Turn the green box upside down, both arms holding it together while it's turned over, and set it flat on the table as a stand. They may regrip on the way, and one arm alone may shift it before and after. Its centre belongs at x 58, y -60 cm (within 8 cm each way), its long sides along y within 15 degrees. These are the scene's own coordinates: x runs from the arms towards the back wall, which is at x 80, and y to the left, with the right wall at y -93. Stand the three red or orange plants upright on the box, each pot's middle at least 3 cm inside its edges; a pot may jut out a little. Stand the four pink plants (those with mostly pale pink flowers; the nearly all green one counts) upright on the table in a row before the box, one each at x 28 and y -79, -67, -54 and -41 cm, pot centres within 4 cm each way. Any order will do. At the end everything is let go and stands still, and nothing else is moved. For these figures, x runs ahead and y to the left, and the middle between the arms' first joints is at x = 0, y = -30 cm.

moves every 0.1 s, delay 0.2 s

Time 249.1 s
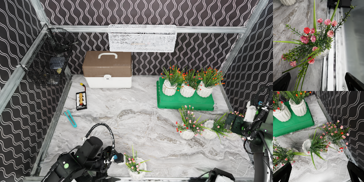C551 R612656333526570567593501463098 L484697298572570506509499400099

L535521519504493495500
L534517519504493495500
L534508518505494494500
L534503517506495493500
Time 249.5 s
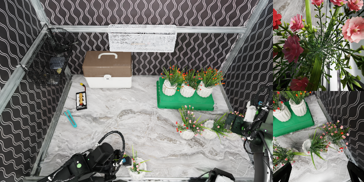C551 R612656333526570567593501463098 L491709298570572504508497400099

L533499516506495493500
L532498515505495493500
L531497513504495494500
L530498512504495495500
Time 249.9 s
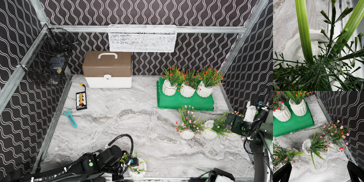C551 R612656333526570567593501463098 L498714299569572504508498400099

L524497510504496496500
L520495510503496496500
L517489510503497495500
L515488510504497495500
